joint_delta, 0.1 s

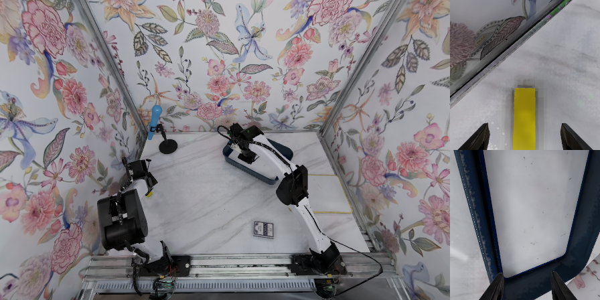R joints 35 143 147 -85 24 -22, 454 -68 134, 35 -25 -90, 74 -51 43, 45. L joints 19 93 46 -10 -15 -21, 341 473 60, 43 43 -80, 71 -70 1, 70. Camera -124 61 886, 64 0 -77, -1 -100 -1

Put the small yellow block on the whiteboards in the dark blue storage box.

R505487504494494500506 L500499475542500512499
